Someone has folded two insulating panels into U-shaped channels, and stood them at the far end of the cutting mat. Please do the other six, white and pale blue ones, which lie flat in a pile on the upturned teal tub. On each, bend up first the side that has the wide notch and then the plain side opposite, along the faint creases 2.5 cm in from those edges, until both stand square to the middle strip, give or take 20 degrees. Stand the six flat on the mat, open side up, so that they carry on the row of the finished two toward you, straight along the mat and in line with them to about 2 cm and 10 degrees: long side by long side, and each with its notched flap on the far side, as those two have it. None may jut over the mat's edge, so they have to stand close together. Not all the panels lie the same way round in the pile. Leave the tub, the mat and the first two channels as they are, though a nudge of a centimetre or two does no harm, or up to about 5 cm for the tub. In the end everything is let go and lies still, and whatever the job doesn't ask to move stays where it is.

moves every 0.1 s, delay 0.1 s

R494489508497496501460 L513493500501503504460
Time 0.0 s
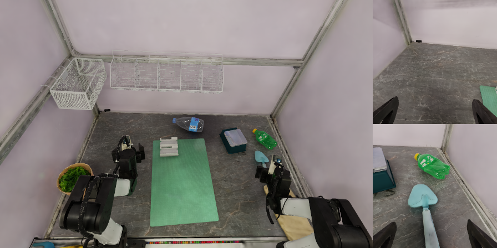C548 R620697368531538587595487472092 L442688384474531591596506526093

R487479517493492502460 L526485500501507508460
R482466525492489503463 L535478499502509512461
R477466531492488503483 L537477499503509514481
R473482529489487503491 L537480500504508515490
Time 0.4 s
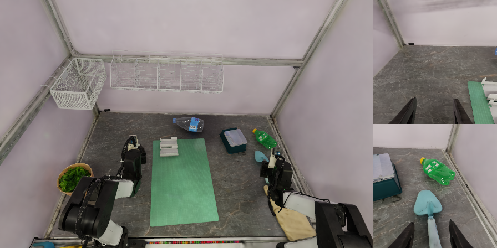C548 R617688376524541588597489479038 L453685383481528594598513515036

R469497528485486503500 L538485500504507516500
R475505519487489502500 L525486502504504512500
R475505520488489502500 L525486504505504512500
R474503524488488502500 L529486505506505512500
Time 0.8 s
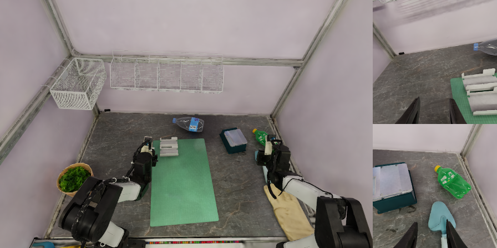C548 R610687384513552585599490491037 L464684382488527595597525505035

R470497533489487503500 L538485506507506513500
R475496525492489502500 L530486505507505510500
R474499522491489502500 L528485505507504510500
R472502524489488502500 L530484505507505510500
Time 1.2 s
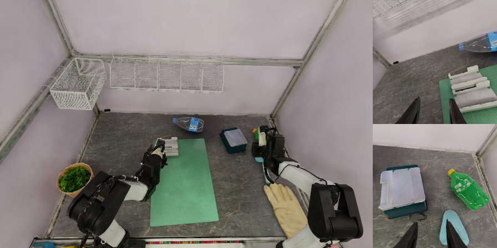C548 R603686394503559581600492501037 L476684382494524597593536497035

R468500533489487503500 L538485506507506512500
R474500523492489502500 L532486505507505509500
R474502520491489502500 L530488505507505510500
R473503521489488502500 L531489505507505510500
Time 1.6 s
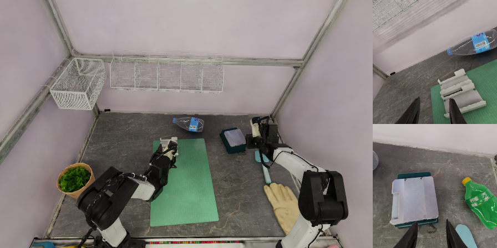C548 R597686404494565575599495511037 L487683382500521598588546490035

R468501531489486503500 L540489505507507511500
R473501521491488503500 L532489504506505508500
R482504505492492502500 L532489504506505509500
R490505494494495501500 L533490505506505510500
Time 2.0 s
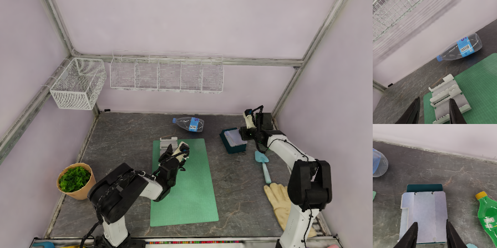C548 R590687414486570570598499521037 L498683382506519598582556484035

R493502495497496500500 L542492505506507512500
R493499499499497500500 L532492503505506509500
R494498500 L531493503505506509500
R494497500 L533493504505506510500
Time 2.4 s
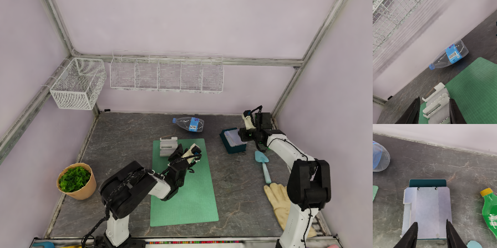C548 R590688412485572567598500522037 L510683382513517598573565479035

R495497501 L543495505505508511500
R496497501 L535495503504507508500
R498499501 L534497502504507509500
L536499503503507511500
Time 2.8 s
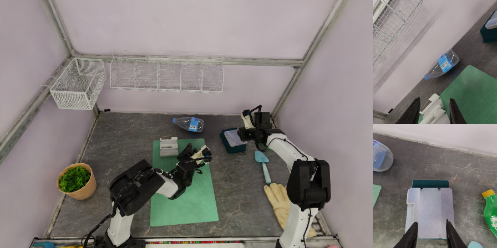C548 R588687413484572567597500524037 L521682383519515597565572476035

L545501504503509513500
L535502502502508511500
L534504502502508512500
L536506503502508513500
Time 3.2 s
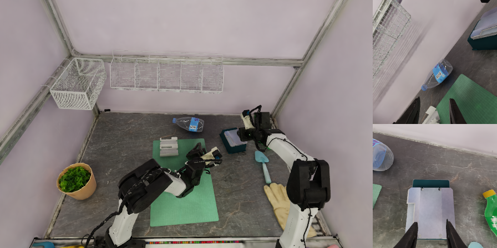C548 R588687413483572567597500524037 L532683384524515596556579474035

L546505504502510514500
L537504501502509511500
L537505501501509512500
L538506503502509513500
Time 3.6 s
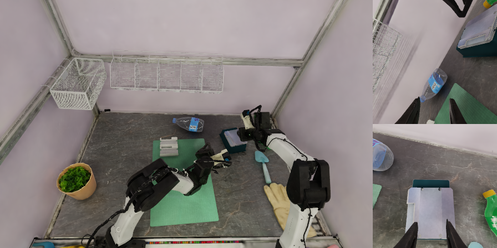C548 R588687413483572567597500524037 L543684385530516594545585471035

L547507504502511514500
L537506501501509511500
L536508501501510512500
L538509503501510513500
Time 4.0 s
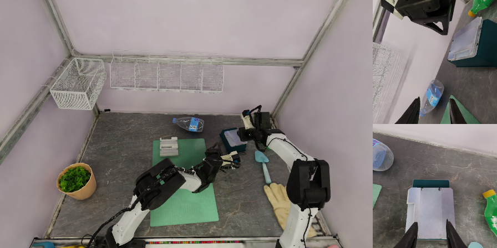C548 R588687413483572567597500524037 L554685386536518591533589469035

L544509506502510513500
L536508503501509511500
L531509503501508511500
L525509504500507510500
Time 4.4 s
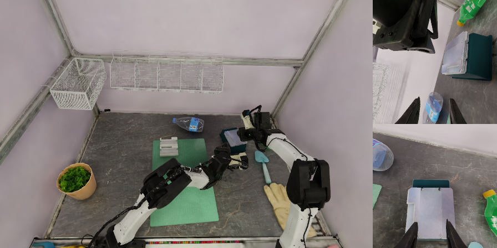C548 R588687413483572567597500524037 L565686388542521588521593469035

L524507507501507508500
L521507505501507507500
L518506504501506506500
L515505504500505505500
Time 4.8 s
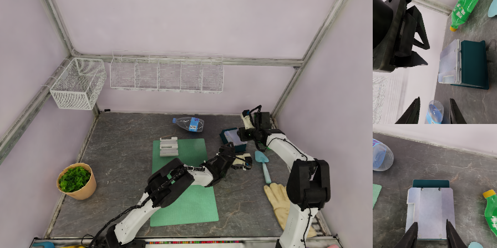C548 R588687413483572567597500524037 L571688390545523586512594468035

L514503504500504504500
L513502504501504503500
L513502505501503503500
L512504504501503503500
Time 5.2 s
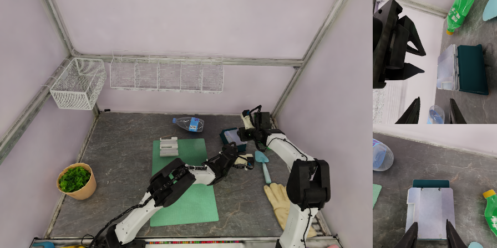C548 R588687413483572567597500524037 L574689391547524585508595468035

L509502504500502502500
L507501502
L505500501
L505499501
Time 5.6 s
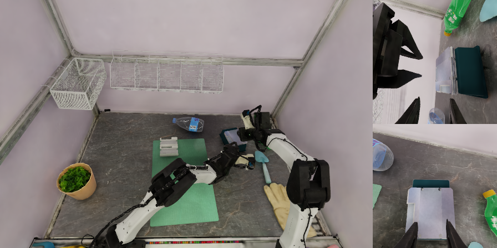C548 R588687413483572567597500524037 L575690391547526584506595468035

L505500501
L505499501
L504499501
L503499500
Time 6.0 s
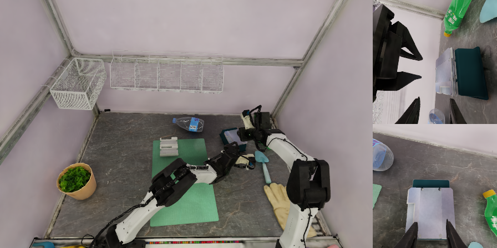C548 R588687413483572567597500524037 L576690392547526584506595468035

hold
hold
hold
hold
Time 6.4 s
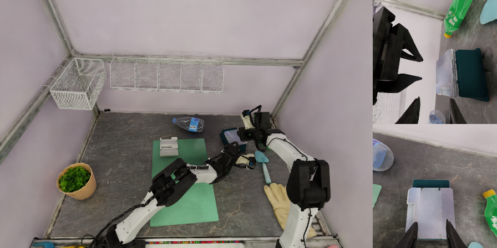C548 R588687413483572567597500524037 L577689392548525584506595468035

R495500515502500501500 L508506500
R491501529505500502500 L516513500
R489503532505499502500 L518515500
R487508533506499502500 L518519499
R485508536507499503500 L518518501
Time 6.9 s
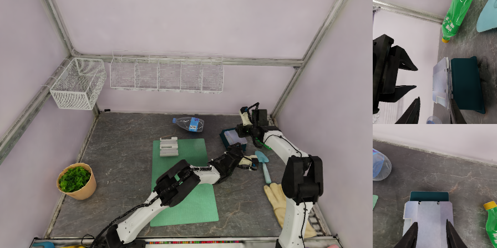C548 R587689422483570570597500524037 L583694391549525583505595468035

R486504534508499503500 L516513503
R485507535508499503500 L516513505500497500500
R484509535508499503500 L517514506500496501500
R485508533508499503500 L515512507500496501500
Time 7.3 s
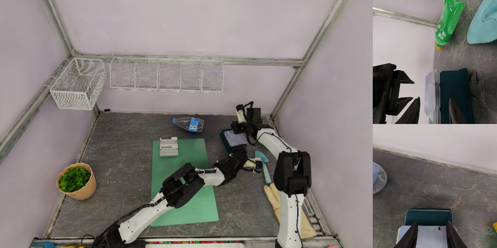C548 R583693433481565574597500525037 L590698393550524583506595469035

R486511529508499503500 L505510508499497501500
R488511524507500503500 L496507508498497501500
R489508523507500503500 L493503510499497501500
R489506521507500503500 L494501510
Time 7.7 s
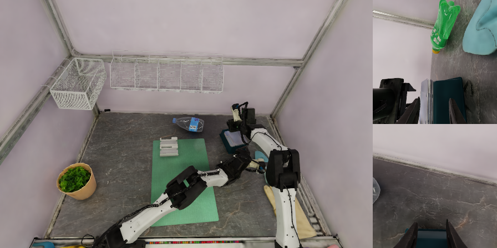C548 R580699441480561577597500525037 L593701393549525583504595469035

R491503516506499502500 L494501510
R493502511505500502500 L492503513
R495500507504500502500 L490503515
R496500505503500502500 L490502517
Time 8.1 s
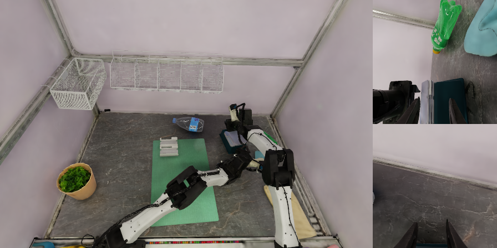C548 R579701444479558579597500525037 L593701395549525584505595469035

R496501504503500501500 L490502516
R496504504 L493502512
R496507503 L495502508
R496508503 L496502505
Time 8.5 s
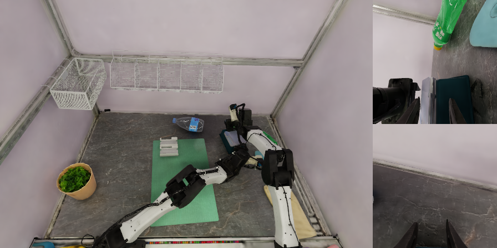C548 R579702445479557580597500525037 L591701398548525584505595469035

R497507502 L496501504
R497505501 L496501504
R497502501 L496501504
R497502501 L496501504
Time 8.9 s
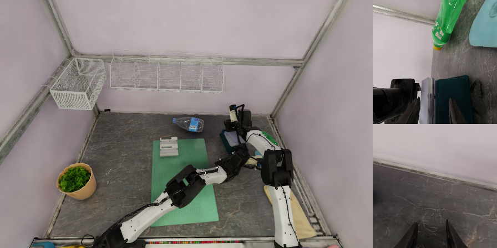C548 R578703445479557580597500525037 L591701398548525584505595469035

R497502501 L496501504
R497502500 L497501503
R497503500 L498501501
R498504500
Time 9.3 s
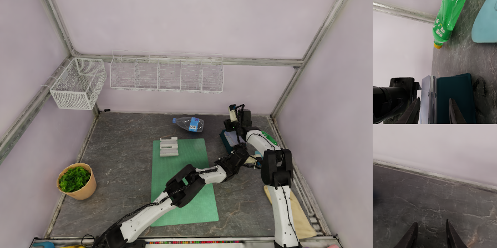C548 R578702446479555581597500525037 L590701399547525585505595469035

R500505499
R501506498
R501505498
R501503499
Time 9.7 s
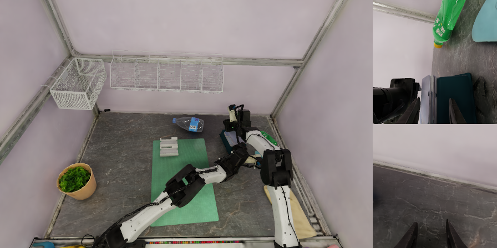C548 R577703446479555580597500525037 L590701399547525585505595469035

hold
hold
hold
hold
hold
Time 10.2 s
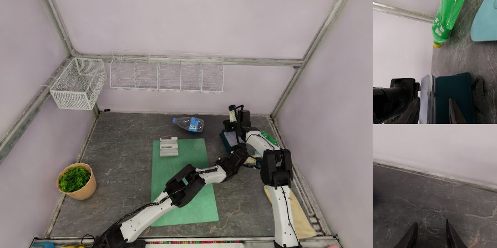C548 R577703446479556580597500525037 L590702399547526584505595469035

L501498500
L501497500
L501497500
R503501492 L501498500500500499484
R506501485 L501498500500500499484
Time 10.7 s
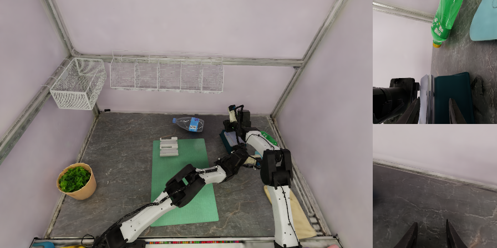C548 R577704445479556580597500525037 L590702399547526584505595469028

R507499479 L501498500500500499491
R509500473497500500500 L501498500
R509502472496499499500 L501498500
R509502472496499499500 L501498500
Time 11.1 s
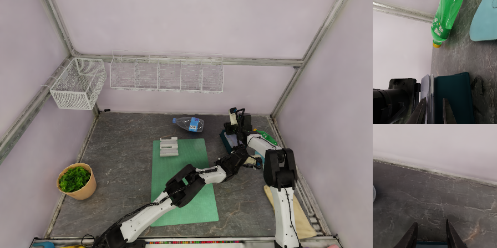C548 R578704440479554581597500525037 L590702399547526584505595469019

R508502475496499499500 L501498500
R508503478496499499500 L500498500
R508504480495499499500 L500498501
R509504479495499499500 L500498501
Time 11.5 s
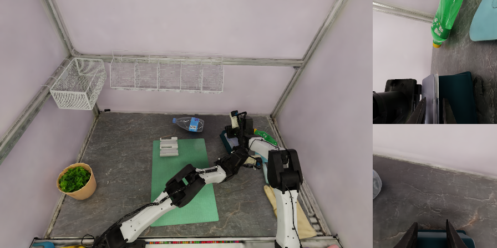C548 R579703435478553582597501525037 L590702399547526584505595468019

R510504478494499499500 L500498500
R509504481494499498500 L500498500
R508505485494499498500 L500498501
R508505487494500498500 L499498501
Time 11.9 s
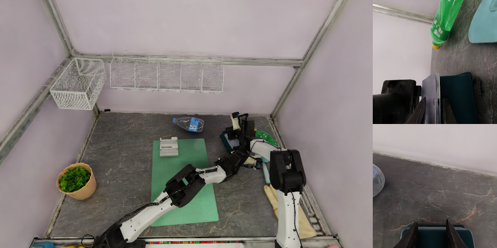C548 R579703433478553582597501526037 L591702399548526584505595468019

R507505487494500498500 L499498501
R507505488494500498500 L500498501
R507505488494500498500 L500498501
R507506489494500498500 L500498501
R507506490494500498500
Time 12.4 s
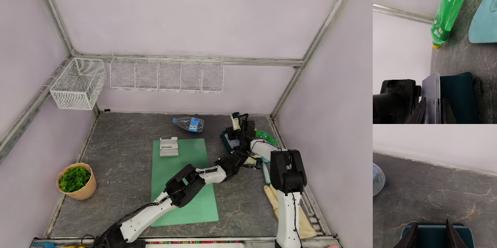C548 R580703432478554581597501526037 L591702399548526584505595468019

R506506491495500499500 L500498501
R504506494496500499500
R502505496
R501505498
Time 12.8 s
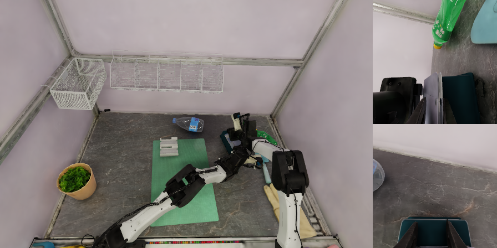C548 R581703430478557580597501526037 L591701399548525584506595468019

R501505498
R500505499
R500505499 L500502499
R500505499
R500504499
R500504499
R500504499
R500504499
R500504499
R500504499
R500504499
R500504499
R500504499
R501505496 L498502500501503499500
R501505493498499500500 L498501500501506496500
R502506491 L499501498501506497500
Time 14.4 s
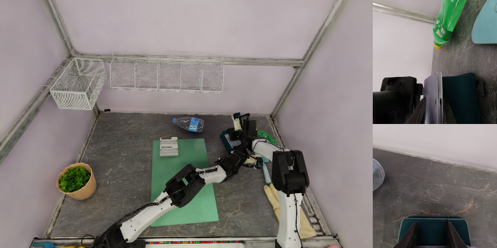C548 R581703430478557579597501526037 L591702398549525584506595468019

R503506489 L498496501501504497500
R503505489 L498496502
R503505489498500500500 L497496502
R502505490 L496496503
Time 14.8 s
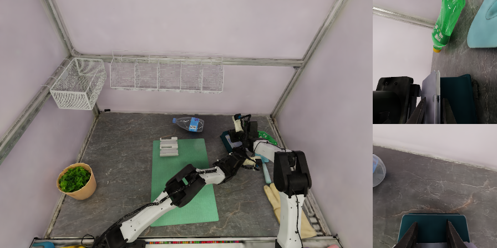C548 R582703427478558579596500527037 L591702398552523582508595469019

R502505490497500500500 L495496503
R502505492 L495496503
R501505494 L495496504
R501505495 L496497504
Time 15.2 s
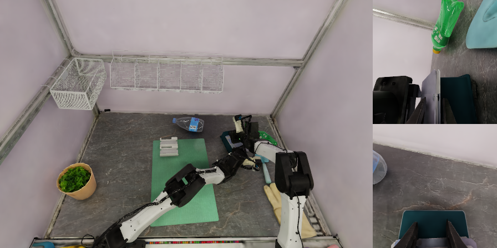C548 R582703426478558578596500527037 L591702397554523581508595468019

R501505495 L496497504
R501505495 L496497504
R501505495 L496497504
R501505496 L497497504
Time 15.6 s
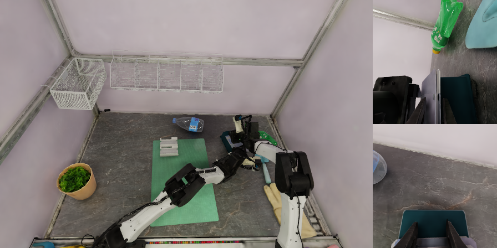C548 R582703425478558578596500527037 L591702397554523581507595468019

R501505496 L497497504
R501505496 L497497504
R501505496 L497497504
R500505496 L497497504
R501505497 L497497504
R501505497 L497497504
R501505497 L498497503
R500505497 L498497503
R501505497 L498497503
R500505497 L498497503
R500505497 L498497503
R500505497 L498497503
R501505497 L498497503
R500505497 L498498503
R500505497 L498497503
R501505497 L498497503
R501505497 L498498503
R500505497 L498498502
R499503500499501501500 L500496501
R498501504500501502500 L501495499
R498500504 L501495499
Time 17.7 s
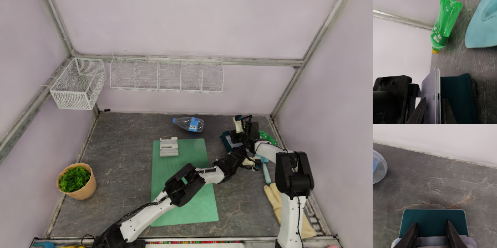C548 R582703425478558578596500527037 L591702397554524581506595468019

R498499507502501502500 L503495497501500499500
R497498510503501503500 L506495494
R496497512505501503500 L510496490501503499500
R496497512505501503500 L511496488500504499500
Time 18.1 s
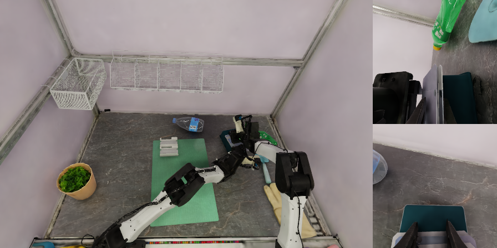C548 R582702425478558578596500527037 L589702399551524583507595469019

R496497514505501503500 L516496484500506499500
R495496516506501503500 L519497480500507499500
R495496517506501503500 L520497479500507498500
R495496516506501503500 L521497479500507498500
